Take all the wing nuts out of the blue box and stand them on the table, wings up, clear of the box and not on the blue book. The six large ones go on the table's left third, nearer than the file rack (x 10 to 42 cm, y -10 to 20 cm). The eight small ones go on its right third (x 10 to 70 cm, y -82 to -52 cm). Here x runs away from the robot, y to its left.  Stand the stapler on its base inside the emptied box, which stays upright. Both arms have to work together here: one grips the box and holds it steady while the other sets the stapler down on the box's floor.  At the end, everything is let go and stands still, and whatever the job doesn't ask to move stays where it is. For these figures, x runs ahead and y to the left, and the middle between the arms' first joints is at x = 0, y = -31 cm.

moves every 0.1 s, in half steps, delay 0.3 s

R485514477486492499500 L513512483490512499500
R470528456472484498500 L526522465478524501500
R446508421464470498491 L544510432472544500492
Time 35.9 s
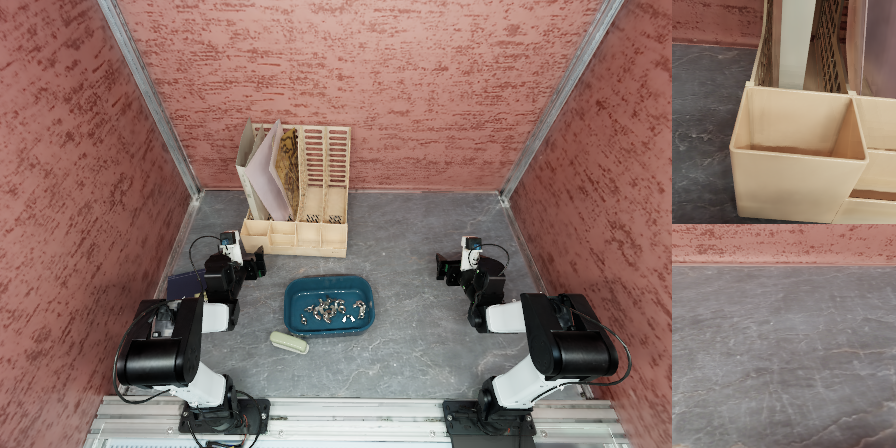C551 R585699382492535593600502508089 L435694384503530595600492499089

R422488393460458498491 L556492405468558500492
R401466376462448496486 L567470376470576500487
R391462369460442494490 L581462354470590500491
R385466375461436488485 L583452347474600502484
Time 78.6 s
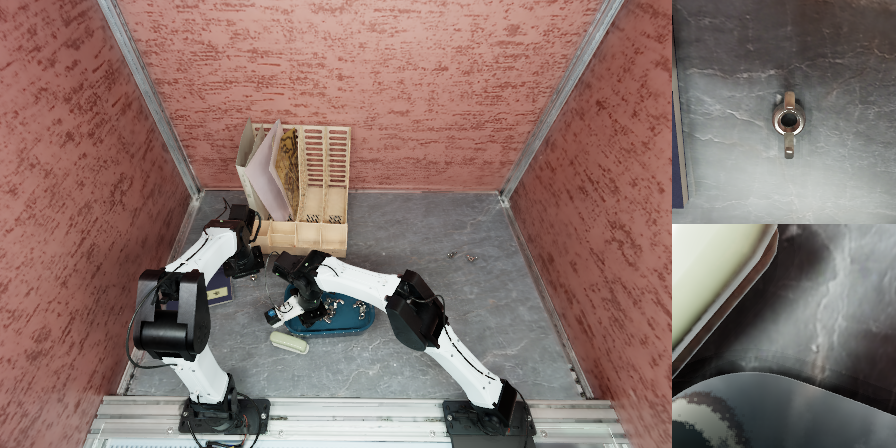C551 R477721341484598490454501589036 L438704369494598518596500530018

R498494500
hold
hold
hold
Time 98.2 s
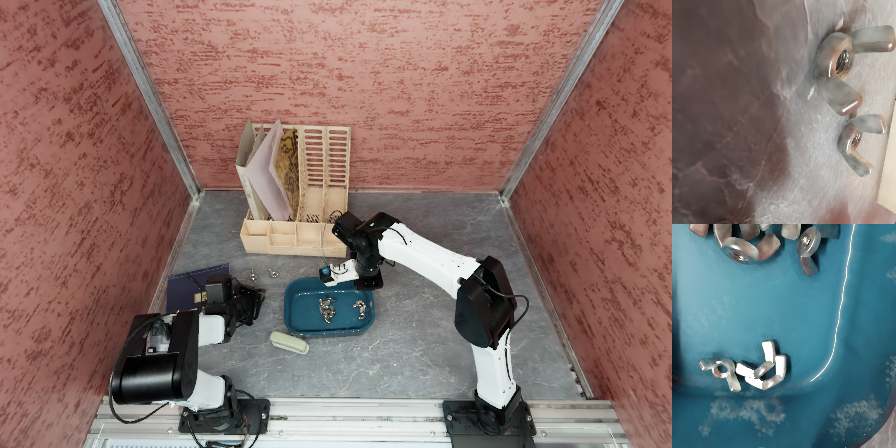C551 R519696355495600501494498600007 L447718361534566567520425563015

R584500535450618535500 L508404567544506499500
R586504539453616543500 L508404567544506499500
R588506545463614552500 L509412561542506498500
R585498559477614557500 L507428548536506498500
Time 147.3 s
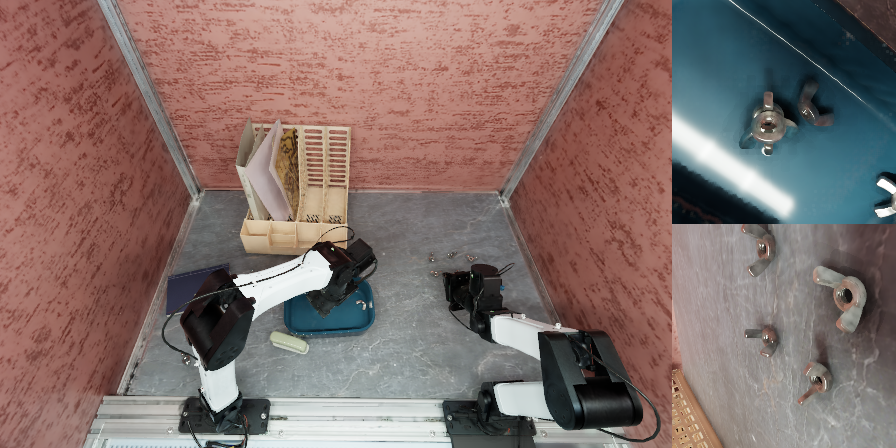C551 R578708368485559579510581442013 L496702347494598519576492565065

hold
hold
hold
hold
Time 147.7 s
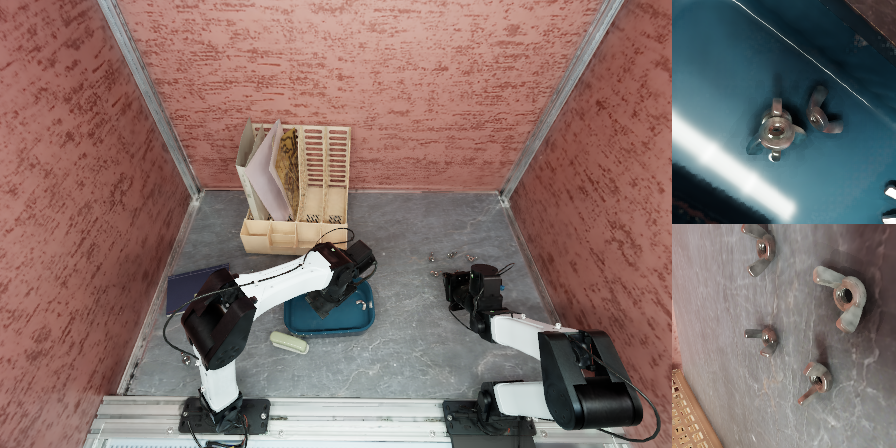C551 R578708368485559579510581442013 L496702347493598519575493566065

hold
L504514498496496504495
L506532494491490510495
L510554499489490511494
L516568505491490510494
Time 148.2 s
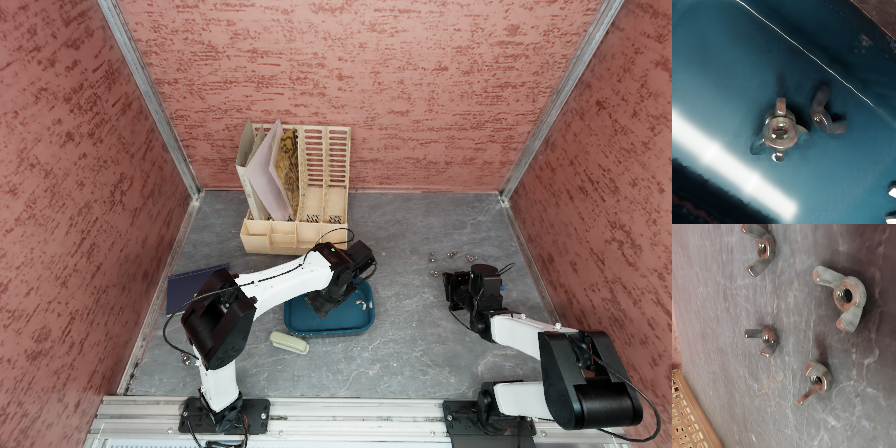C551 R578708368485559579510581442013 L495702347492598518575494566064

L516560509498494504494
L515552515
L511540513504500496500
L504538508
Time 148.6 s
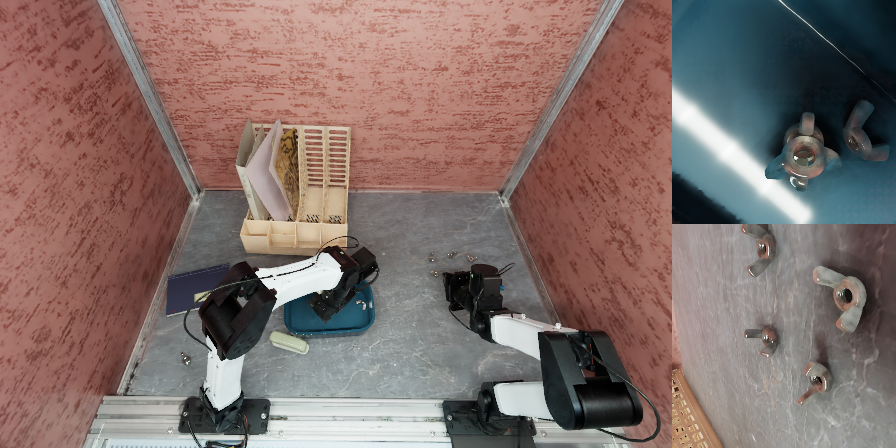C551 R578708368485559579510581442013 L494712346484598511572504570055

L500534506500500500500
L498532504
L500524504
L500516504
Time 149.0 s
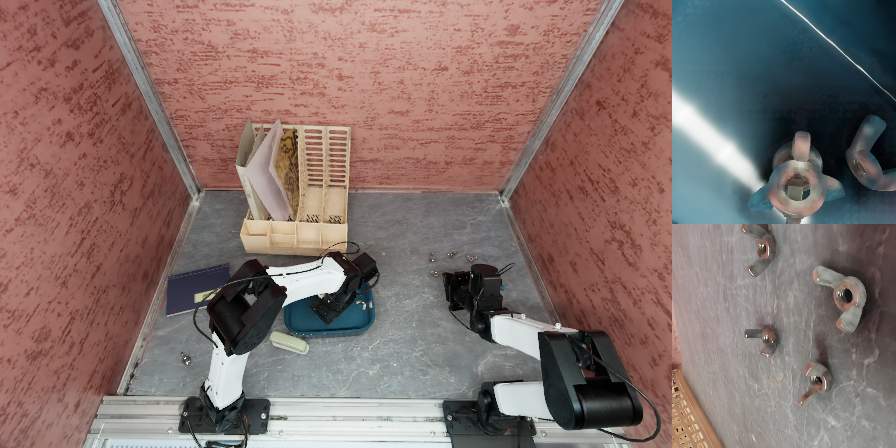C551 R578708368485559579510581442013 L495717346484598511571504570054

L504510506
L504508506
L502508506
L502508506
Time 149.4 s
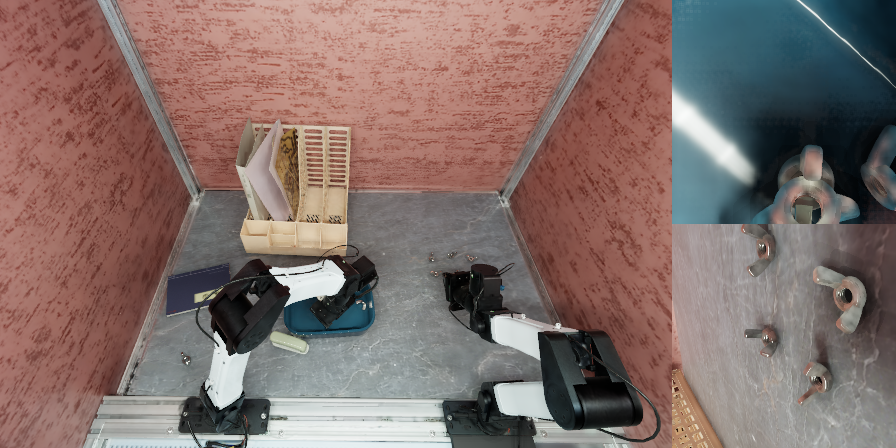C551 R578708368485559579510581442013 L495720346484598511571504570054

L502508504
L500504504
hold
hold
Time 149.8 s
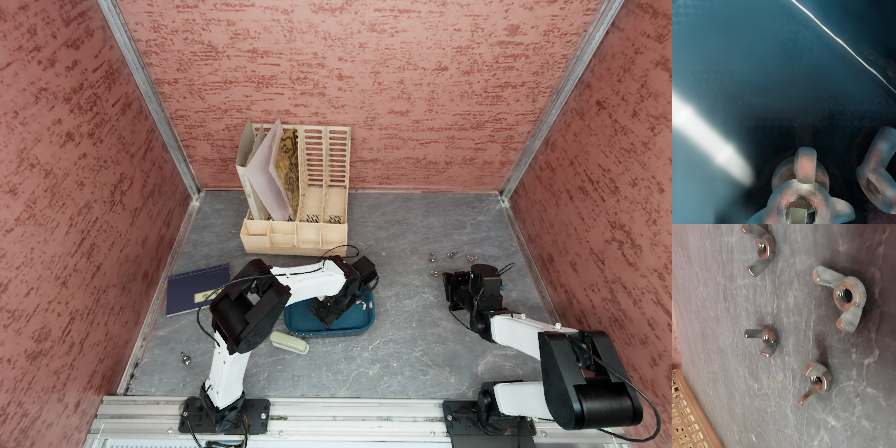C551 R578708368485559579510581442013 L495720346484598511571504570054

hold
L498500504
L496500508
L491500510
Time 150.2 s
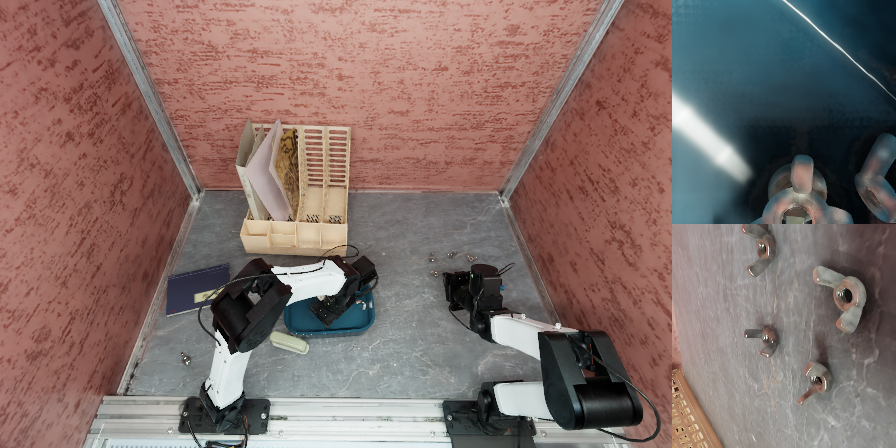C551 R578708368485559579510581442013 L495721346484598511571504570054

L489500511
L494500508
L496500502
hold
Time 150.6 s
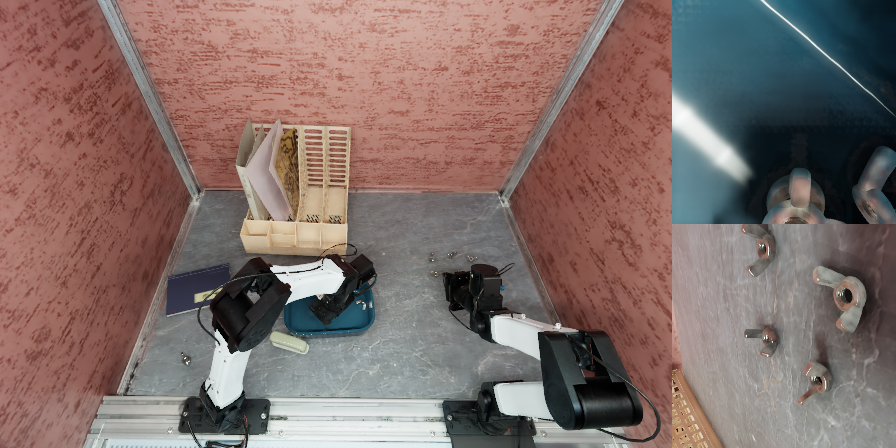C551 R578708368485559579510581442013 L494721348484598511571504570054

hold
L500500498500500502495
L500500498500500502495
L500500498500500500494
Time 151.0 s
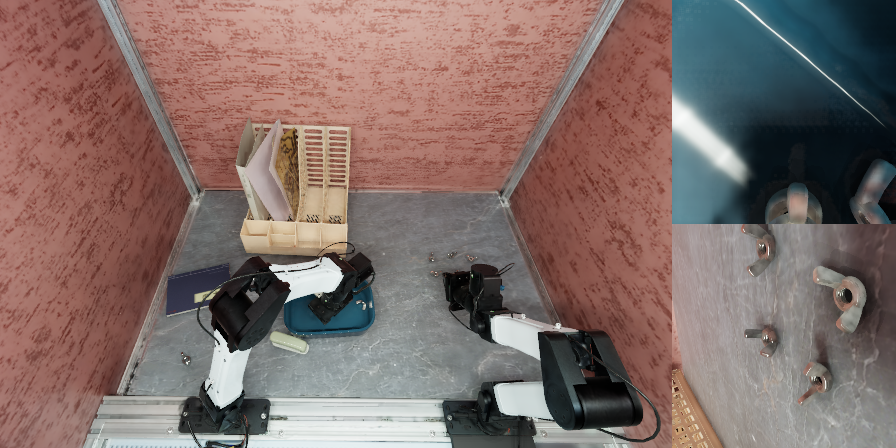C551 R578708368485559579510581442013 L493721348484598511571504570054

L500500498498500500494
L500500498498500500494
L500500498498500500494
L500500498498500500494
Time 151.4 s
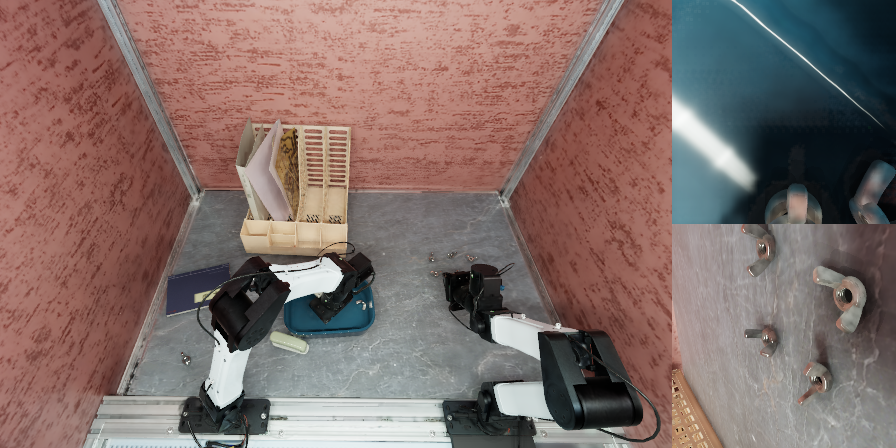C551 R578708368485559579510581442013 L493721349484598511571504570048

L500500498498500500495
L500500498500500500495
L500500498500500500507
hold
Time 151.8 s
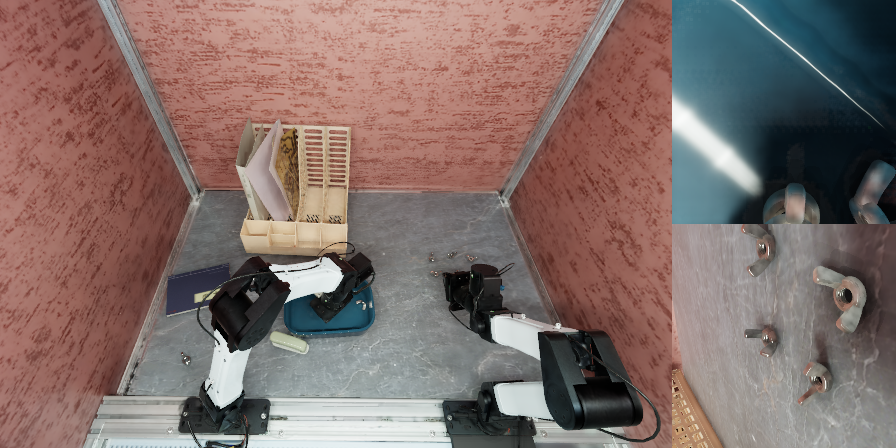C551 R578708368485559579510581442013 L493721349484598511571504570042

hold
hold
hold
hold
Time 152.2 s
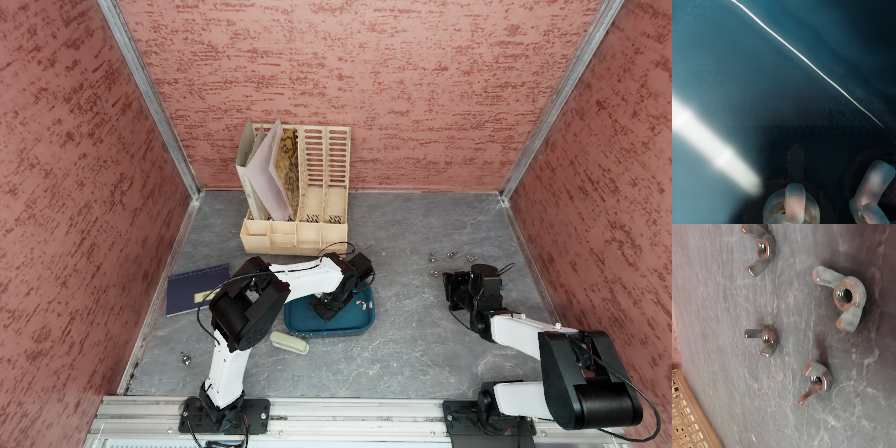C551 R578708368485559579510581442013 L493721349484598511571504570042

L496484496498502502500
L492468492496502504500
L480454497498504502500
L474442506502506498500
L455448515506504492500
L437458520511502491500
L445490515508500492500
L471516514508500492500
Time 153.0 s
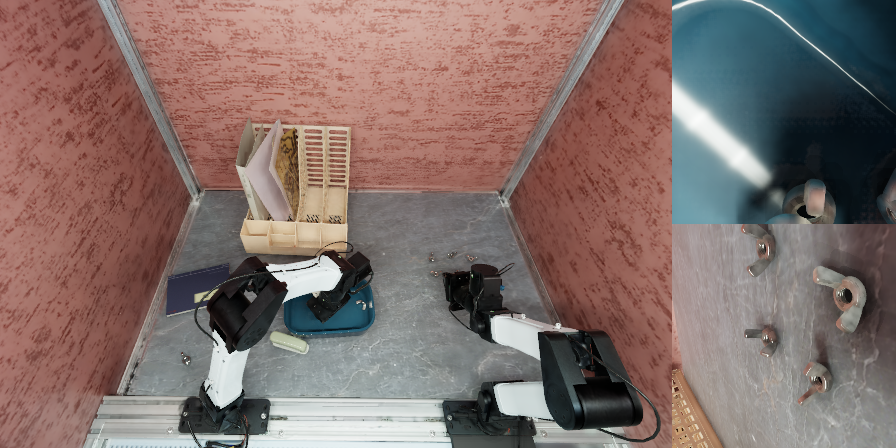C551 R578708368485559579510581442013 L491719347481598508572508569042

L495526512508502494500
L502526508506500494500
L505514510506500496500
L507506510504500496500
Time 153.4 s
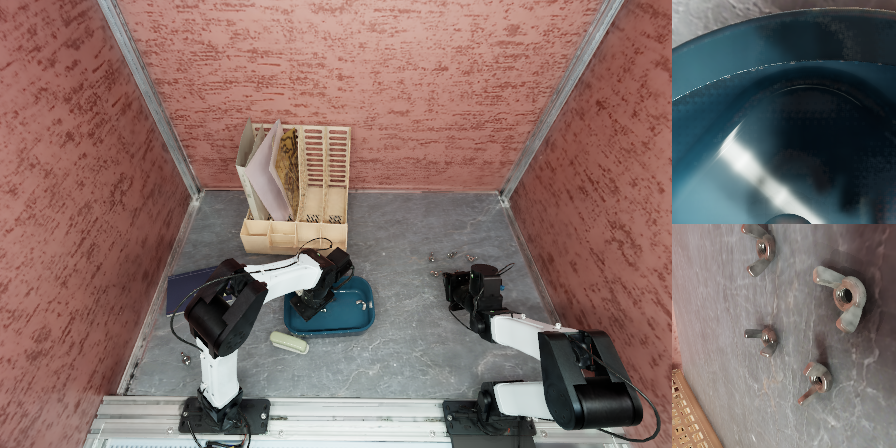C551 R578708368485559579510581442013 L480718347482598508571507570042

L507502510
L505500510
L504500506502500498514
L500500504502500498510
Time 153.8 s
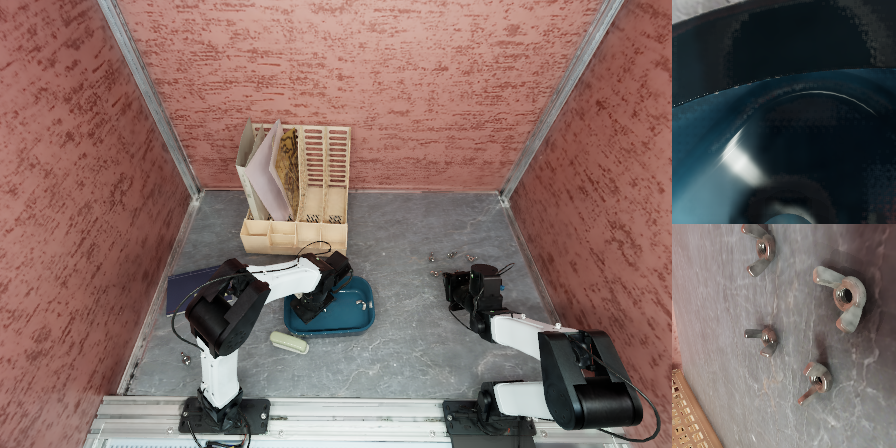C551 R578708368485559579510581442013 L480721347482598509571506570042

L496482496498500502505
L495464486496500504500
L499428484494510506500
L507394486494522504500
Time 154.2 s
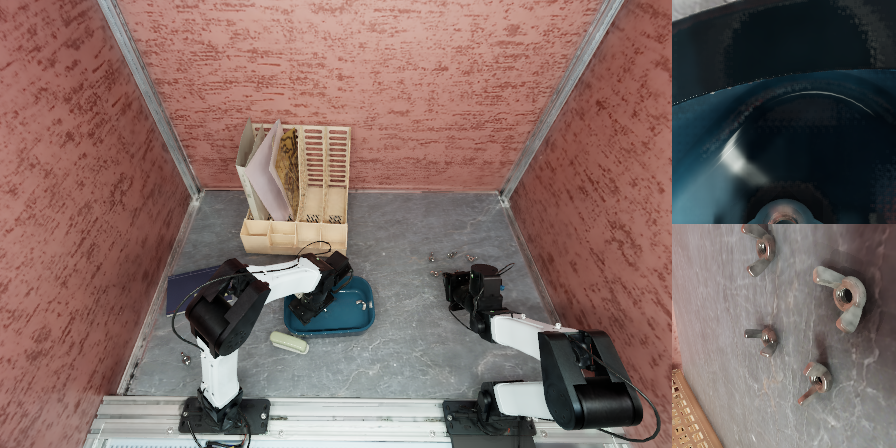C551 R578708368485559579510581442013 L480721347482598509571506570053

L514384493492564504495
L515390491486602503495
L509418488481626513494
L503440490483636519500
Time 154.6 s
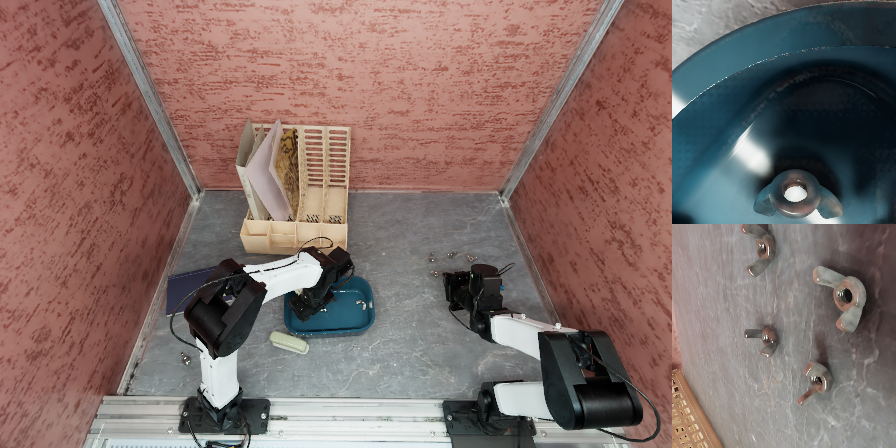C551 R578708368485559579510581442013 L480713346480598506575511565051

L504452492487638523494
L504452496493638524495
L510448503501634522494
L516446507507632520495
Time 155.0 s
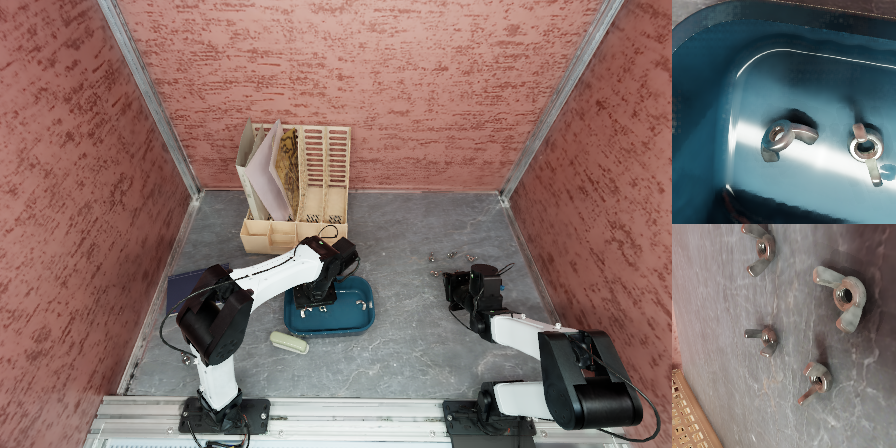C551 R578708368485559579510581442013 L482704345479597509597520514044

L514462509513612517494
L509480511515592511500
L499504512512554505500
L495516514508524500500
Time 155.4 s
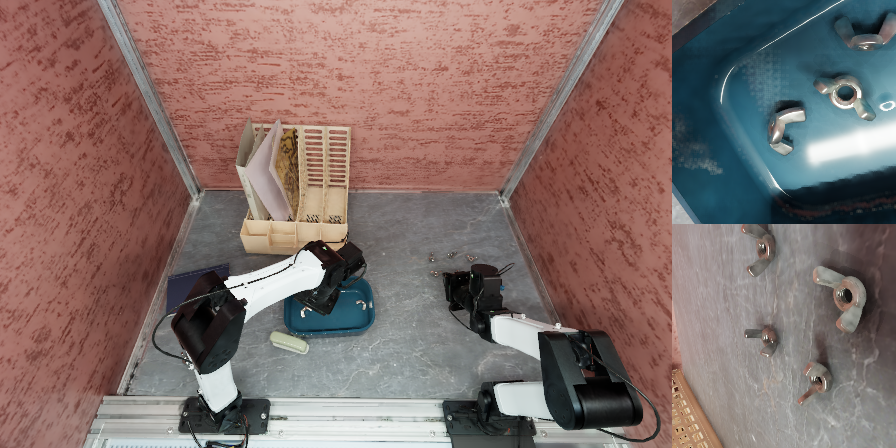C551 R578708368485559579510581442013 L484699344477596519583529453036

L503508516508510496500
L509496517508504492500
L509490517510502493500
L507490514508500492500
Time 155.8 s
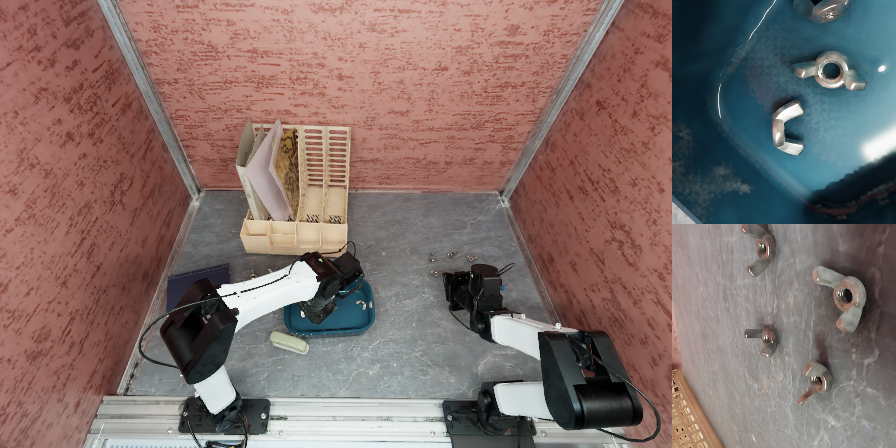C551 R578708368485559579510581442013 L481702342477594525565534431033

L505490512508500494500
L505488512506500494500
L503488510506500494500
L502490506506500496500
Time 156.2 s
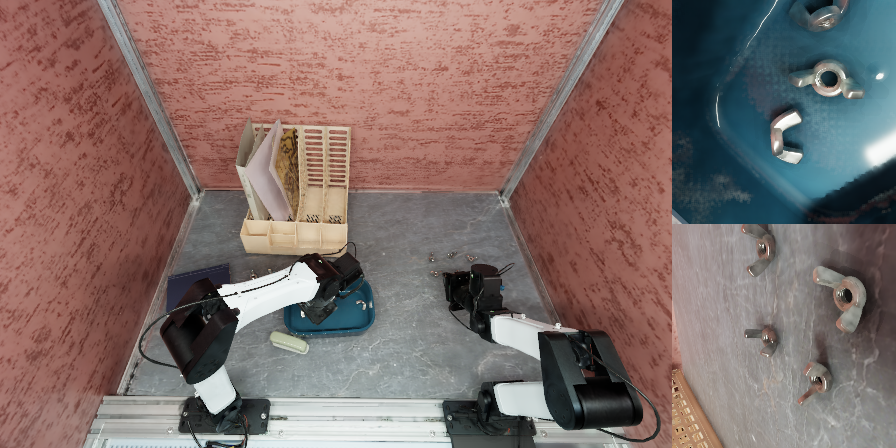C551 R578708368485559579510581442013 L482702343478594526564534431033

L502490504
L502494502
hold
hold
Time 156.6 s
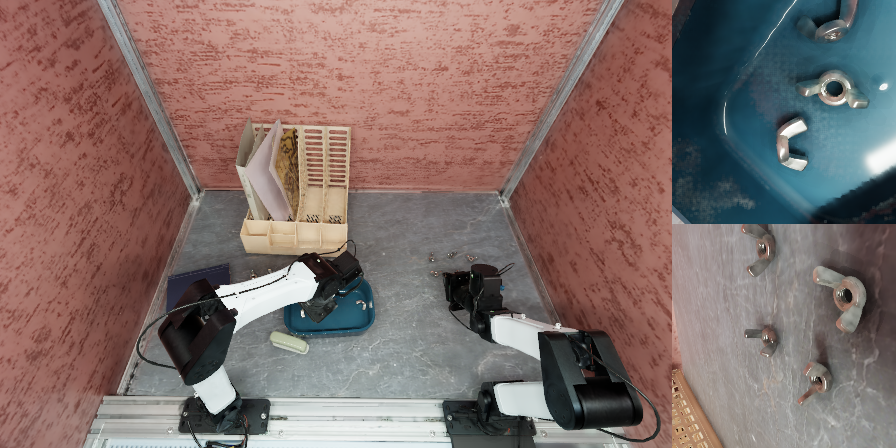C551 R578708368485559579510581442013 L482702344480594528564534432033

hold
L500518506493502490495
L499534514487504477495
L489554519487502477494
L489560519489500481494
L501554514495502488500
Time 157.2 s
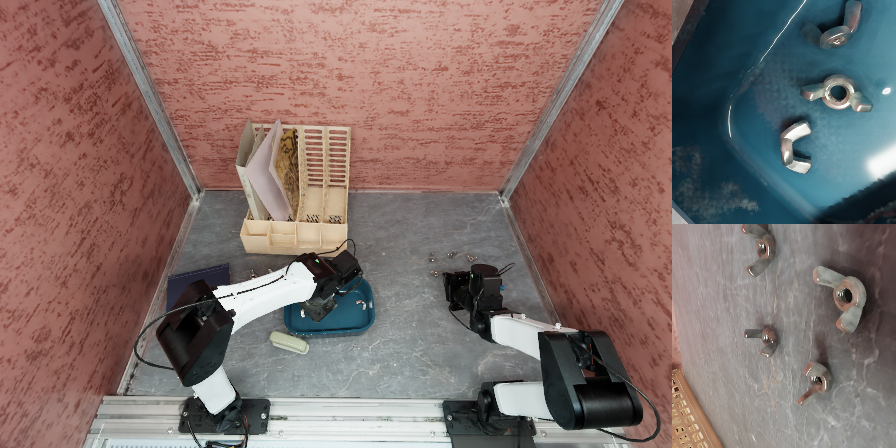C551 R578708368485559579510581442013 L483701344481594529564535432031

L507548512496502492500
L508550508496502494500
L504552506494502498500
L500552502492500500500
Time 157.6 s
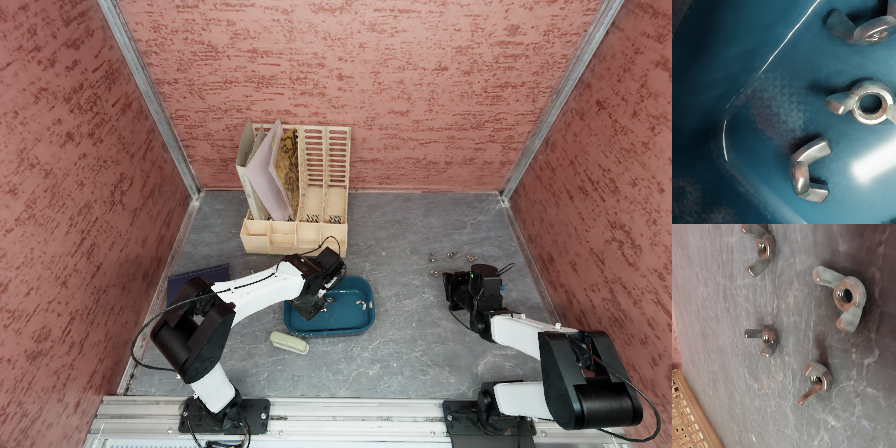C551 R578708368485559579510581442013 L478709347487596525568527432023

L498548498490500499500
L498538496490500499500
L500528494492500500500
L502520494492500498500
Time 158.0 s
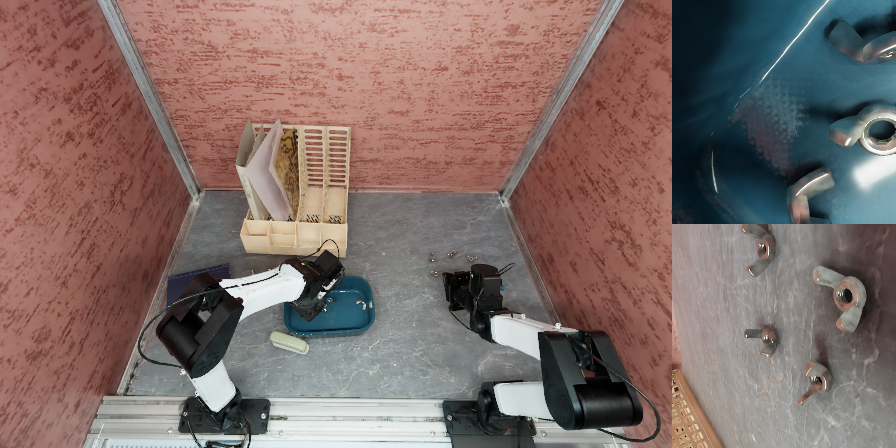C551 R578708368485559579510581442013 L477715349487596525568527432023

L504520494492500498500
L502520492492500500500
L502520492492500500500
L500516492492500500495
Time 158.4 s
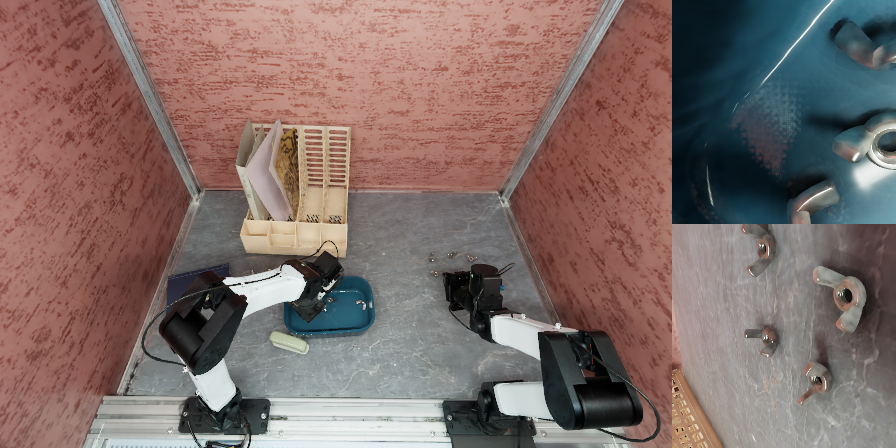C551 R578708368485559579510581442013 L477716349487596525568527432023

L500510496496500500495
L500504498498500500494
L500502498500500500494
L500502498500500500494
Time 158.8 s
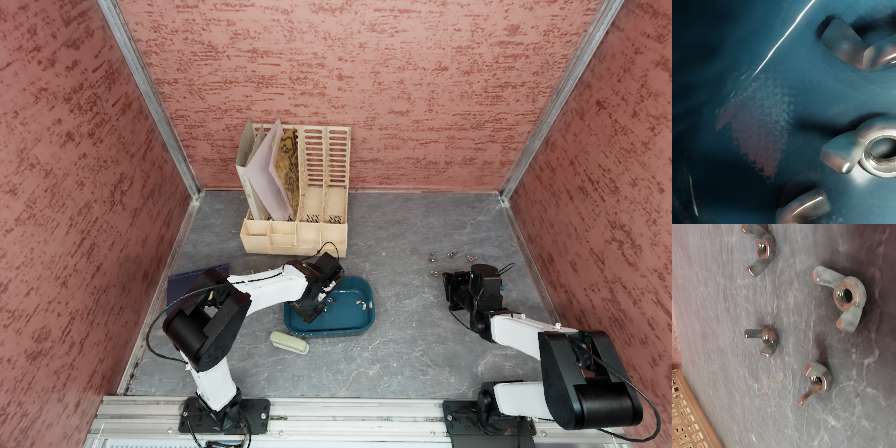C551 R578708368485559579510581442013 L477718348487597522568525431020

L500500500500500500495
L500500500500500500495
L500498500500500500495
L500498500500500500495
